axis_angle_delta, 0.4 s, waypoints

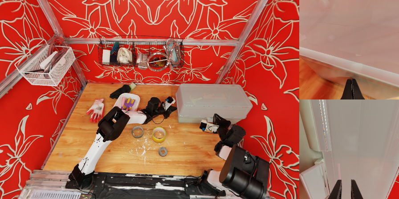R 340 -408 141, 99 1 -15, 15 1 99, 13. L 434 -183 80, 34 -91 -23, -94 -35 1, 0. Camera -98 -34 794, 65 3 -76, 4 -100 -1

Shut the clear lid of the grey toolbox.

right position: -3.8 0.3 -0.7; rotation: 0.54 0.80 -0.25 1.1; gripper: 5.0
left position: -0.1 -0.1 -0.4; rotation: 0.46 0.66 -0.60 0.7
